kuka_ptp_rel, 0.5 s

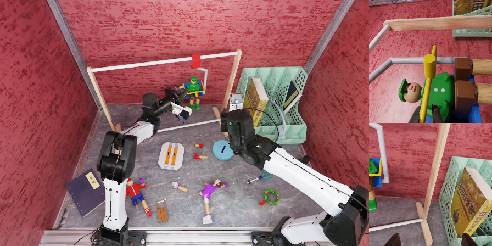R joints 41 81 71 -10 45 4, 390 -126 345, 97 -11 -23, -7 -98 17, 58. L joints -14 121 85 50 40 85, 542 54 303, 55 -82 17, 15 -10 -98, 12. Camera -119 73 890, 63 -1 -77, 0 -100 2

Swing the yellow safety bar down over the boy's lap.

R: GRIP(57.4)
L: PTP_REL {A1 0.07, A2 0.92, A3 0.18, A4 0.90, A5 0.55, A6 9.58}
L: GRIP(11.0)
